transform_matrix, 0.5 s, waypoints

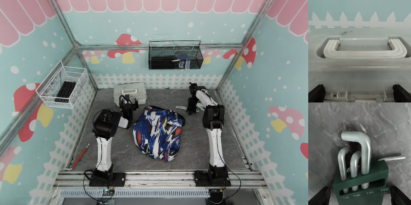R 506 -266 15, 5 1 -100, -97 25 -5, 80. L 535 234 92, 98 13 -16, 13 -99 -1, 94. Camera -111 43 881, 62 -1 -78, 0 -100 1
right matrix: -0.246 -0.968 0.049 0.506 -0.969 0.247 0.008 -0.266 -0.020 -0.046 -0.999 0.015; gripper: 0.080
left matrix: 0.163 0.134 0.978 0.535 0.009 -0.991 0.134 0.234 0.987 -0.013 -0.162 0.092; gripper: 0.094

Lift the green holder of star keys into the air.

right matrix: -0.246 -0.968 0.056 0.508 -0.969 0.247 0.011 -0.265 -0.024 -0.052 -0.998 0.015; gripper: 0.009
left matrix: 0.158 0.135 0.978 0.535 0.011 -0.991 0.135 0.234 0.987 -0.011 -0.158 0.084
